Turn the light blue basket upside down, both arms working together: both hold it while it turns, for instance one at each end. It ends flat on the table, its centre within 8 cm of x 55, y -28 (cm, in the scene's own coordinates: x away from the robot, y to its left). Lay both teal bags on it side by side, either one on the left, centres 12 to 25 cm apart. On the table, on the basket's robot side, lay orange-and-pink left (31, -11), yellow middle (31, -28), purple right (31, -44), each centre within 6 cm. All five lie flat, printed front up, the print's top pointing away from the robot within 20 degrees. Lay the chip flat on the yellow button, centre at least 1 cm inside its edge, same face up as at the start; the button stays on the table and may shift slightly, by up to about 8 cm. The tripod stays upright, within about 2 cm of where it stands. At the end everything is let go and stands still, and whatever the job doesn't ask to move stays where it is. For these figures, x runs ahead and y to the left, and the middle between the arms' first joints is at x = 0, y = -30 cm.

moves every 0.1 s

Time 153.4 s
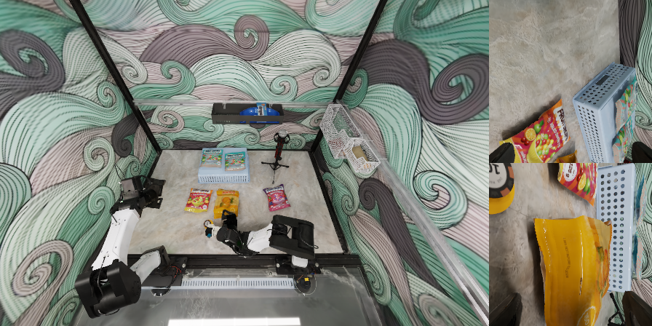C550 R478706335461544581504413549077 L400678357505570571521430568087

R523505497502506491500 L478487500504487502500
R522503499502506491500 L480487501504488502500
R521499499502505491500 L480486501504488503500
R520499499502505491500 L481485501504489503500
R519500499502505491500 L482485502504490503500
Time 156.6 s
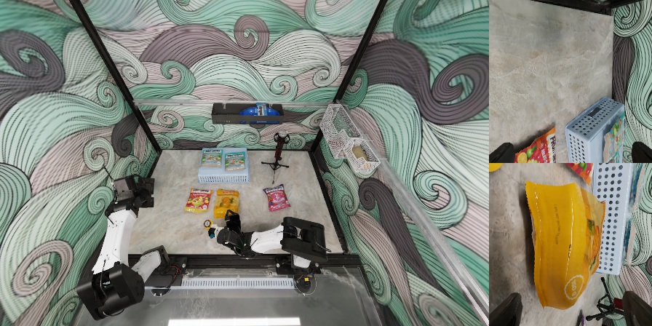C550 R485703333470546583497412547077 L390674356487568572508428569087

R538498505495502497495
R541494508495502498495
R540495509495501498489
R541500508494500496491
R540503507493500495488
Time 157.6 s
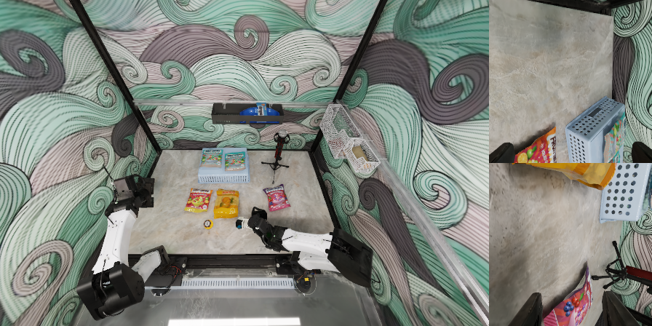C550 R519703340480556580496417556045 L390674356487568572509428569087

R537506505493497495495
R537507504493496495500
R536508503493496495500
R535509501493495495500
R534509501493494495500
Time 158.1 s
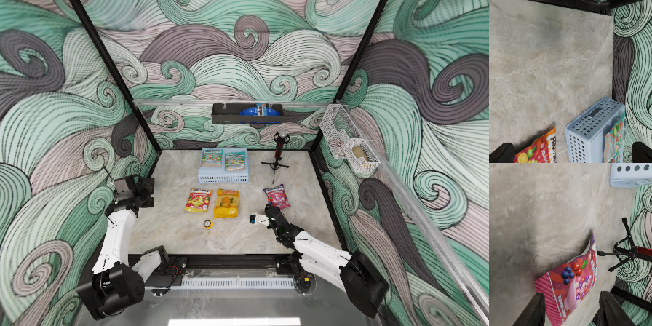C550 R537704345486561578494420560042 L390674356487568572509428569087

R533509501493494496500
R519507498494493497500
R514507497495492498500
R512506498495492499500
R519504500496495499500
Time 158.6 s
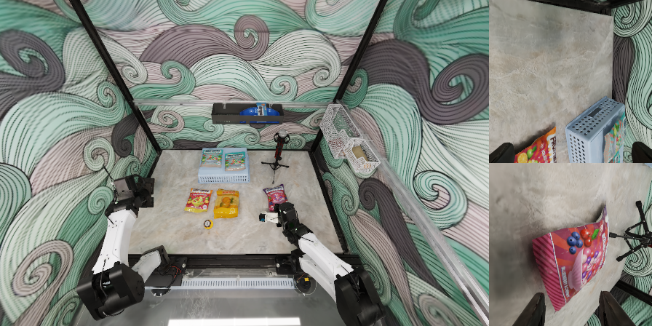C550 R549706346489565575491424564042 L390674356487568572509428569087

R510502499497495500500
R505501498497494500500
R504500499498495501500
R507500500498497501500
R507499500498497501500
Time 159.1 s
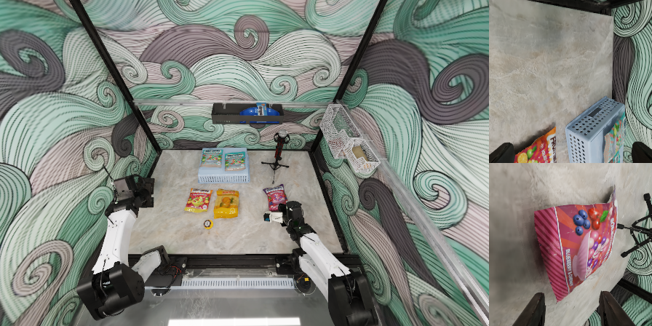C550 R554707347489567574489426566042 L390674356487568572509428569087

R505499501498497501500
R505498501498497501500
R504497502499497501500
R503494503500497502500
R500493503500497502500
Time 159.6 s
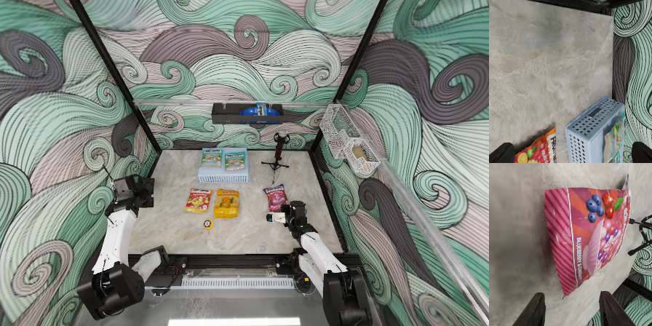C550 R557709347489569571487428568042 L390674356487568572509428569087

R498492503501497502500
R497492503501498502500
R497491503501498502500
R498491503
R498491503
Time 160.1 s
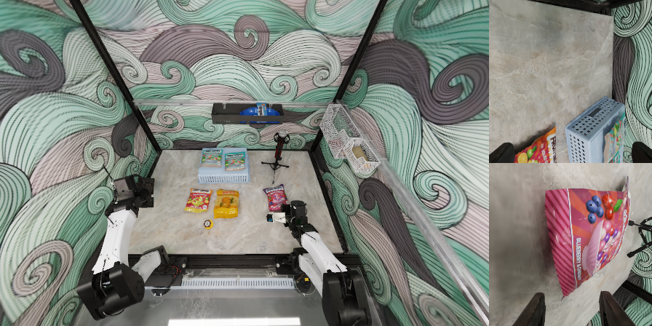C550 R557709347488569571486428568042 L390674356487568572509428569087

R498493503
R498496501
R499498500
hold
hold
